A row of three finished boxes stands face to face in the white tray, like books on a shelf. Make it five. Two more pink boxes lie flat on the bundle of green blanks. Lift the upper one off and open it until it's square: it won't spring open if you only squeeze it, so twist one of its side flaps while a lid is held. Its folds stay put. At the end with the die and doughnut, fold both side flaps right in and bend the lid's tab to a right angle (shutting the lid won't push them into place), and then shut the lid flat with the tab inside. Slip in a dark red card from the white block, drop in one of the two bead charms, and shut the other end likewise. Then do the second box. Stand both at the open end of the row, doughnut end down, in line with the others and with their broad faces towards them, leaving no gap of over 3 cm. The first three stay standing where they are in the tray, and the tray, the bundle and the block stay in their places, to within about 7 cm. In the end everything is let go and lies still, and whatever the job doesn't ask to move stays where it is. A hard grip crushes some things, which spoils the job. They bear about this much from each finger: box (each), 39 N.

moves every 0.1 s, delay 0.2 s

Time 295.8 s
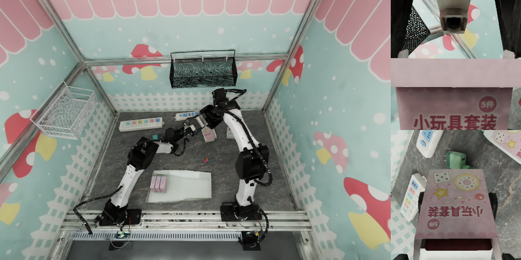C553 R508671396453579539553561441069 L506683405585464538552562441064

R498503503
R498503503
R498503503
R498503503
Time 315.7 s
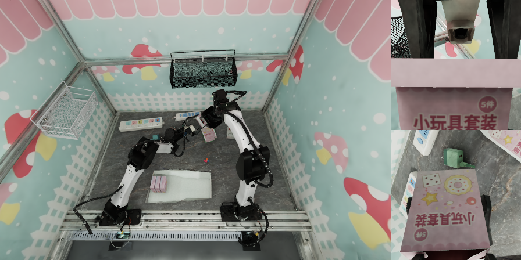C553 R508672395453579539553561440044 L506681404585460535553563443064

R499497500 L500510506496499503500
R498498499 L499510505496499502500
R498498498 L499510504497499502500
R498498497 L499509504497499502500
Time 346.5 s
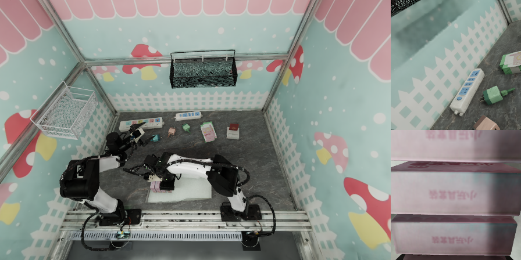C553 R462713321491600500501500600072 L433679387574501567557554437082

R499497500
R499483500
R500470500
R505459500500500505500
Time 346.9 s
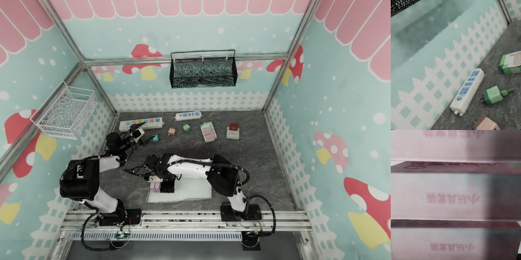C553 R462714321491600500501500600085 L433679387574501567557554437082

R510451500500500510500
R523456500500502516500
R532462503500504521500
R528476511500510521460
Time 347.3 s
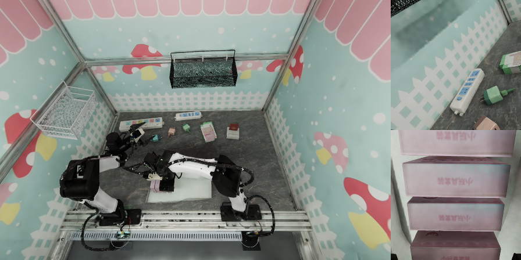C553 R463706321487599501502500600085 L433679387574501567557554437082

R513484519501515521460
R498490526501519518460
R494494528500523516480
R493493530500525515488
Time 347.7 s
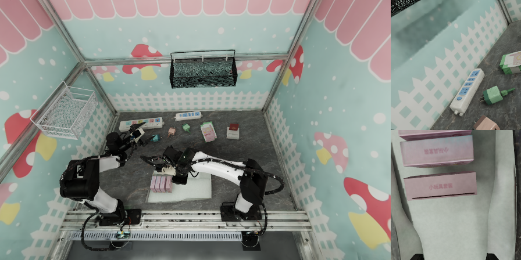C553 R475701325470595504517501599038 L433679387574501567557554437082

R495492531500526515500
R496490532501527515500
R497490533501528515500
R499489533501528515500
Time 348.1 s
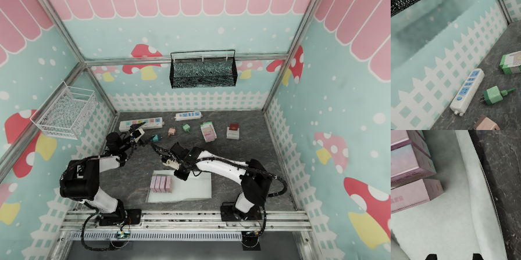C553 R476703332465593510538505592026 L433679387574501567557554437082

R500489534501528515500
R502488535502529515500
R503487535502529516500
R504487536503529516500
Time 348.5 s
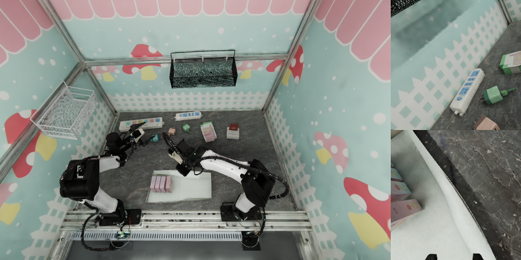C553 R478705340460590518563513577026 L433679387574501567557554437082

R505486536503528516500
R505484537503528517500
R506484536503528517500
R508483536504528518500
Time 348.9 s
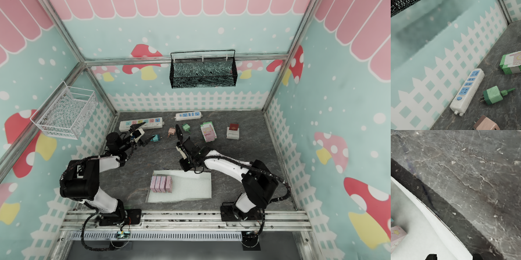C553 R481707347458587526578520559026 L433679387574501567557554437082

R509482535504528518500
R511481535504528518500
R511480536505528518500
R512480535505527519500
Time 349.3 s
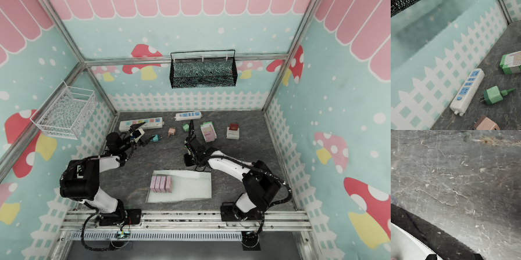C553 R485708354457583535588531535026 L433679387574501567557554437082

R514480534506527519500
R515479534506527520500
R516478534506527520500
R515477532507525519500 L514499507500505500460
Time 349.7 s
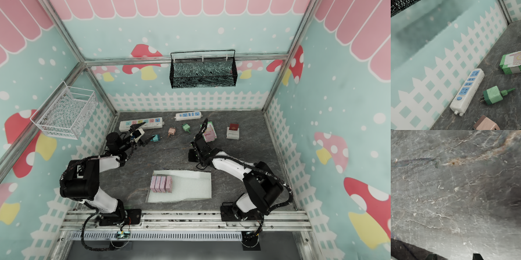C553 R491709361457578545590543511026 L433679387574501567557554437082

R514476529507523518500 L527498514500511500460
R511476526508520516500 L533495519500513500468
R512475526508519516500 L536490521502515499489
R514476525508519516500 L537489519502516499495
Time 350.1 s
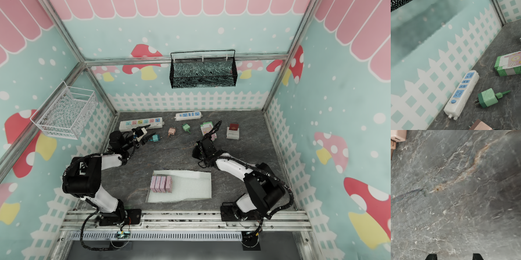C553 R496709366459573554583554489026 L438681390577502563553553434041

R515476524508518515500 L535492517501516499500
R515476523508518515500 L536493517500517499500
R516476523509519516500 L537492517499518499500
R516476522509518515500 L535493516499517499500
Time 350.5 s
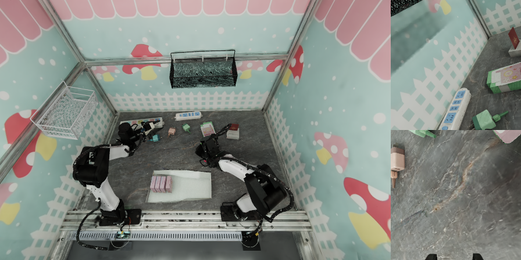C553 R501708370461569560574563475026 L450679397586500551543554428034

R517475522509518515500 L537494515498517499500
R518473523510518516500 L537495515498518499500
R517473522510517515500 L535496515497517499500
R520474521510519517500 L523497508497512500500
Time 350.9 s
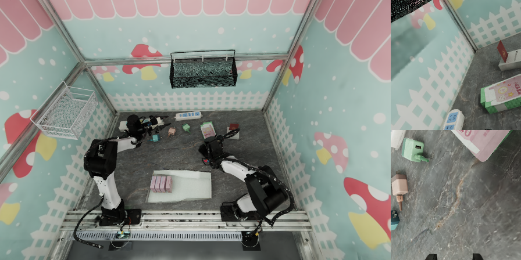C553 R506708373464565567561570464026 L461678403593499537531555423034

R523474522510521519500 L510499501496507500500
R526474521511522520500 L502498498497504500500
R525473520511521519500 L500497499498502500500
R520472519512518517500 L500496500
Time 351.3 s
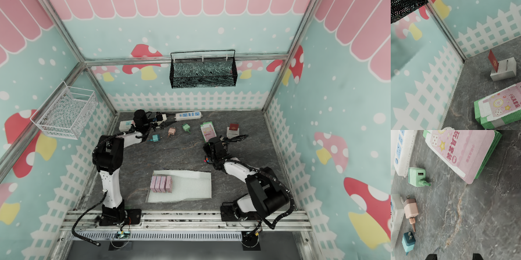C553 R512708376468560573544578455026 L468678406596499527523555419034

R515474517512515514500 L500496500
R512478516511512511500 L500495501
R511481514511510509500 L500495501
R511483514510509508500 L500497501
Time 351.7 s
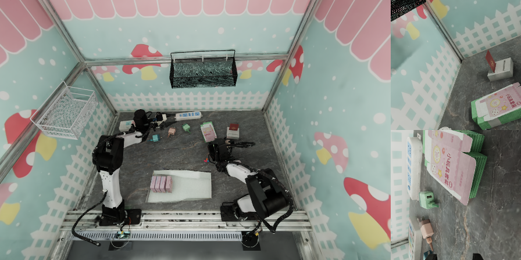C553 R518708378472555579526583451026 L469678406597500525522553418034

R511485513510508507500
R510487513509508506500
R509487513508507505500
R507486512508506504500
